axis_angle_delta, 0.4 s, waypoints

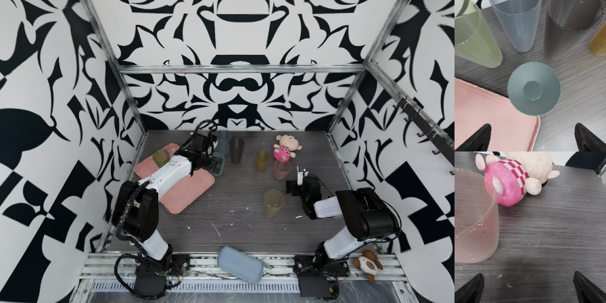R 364 -288 49, 85 -7 -52, 2 -99 16, 90. L 396 137 154, 54 -24 -81, -41 -91 0, 90. Camera -146 61 896, 63 0 -78, 0 -100 0

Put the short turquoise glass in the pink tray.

right position: 0.0 0.0 0.0
left position: -0.2 -0.3 -0.9; rotation: 0.38 0.78 0.49 1.5; gripper: 9.0
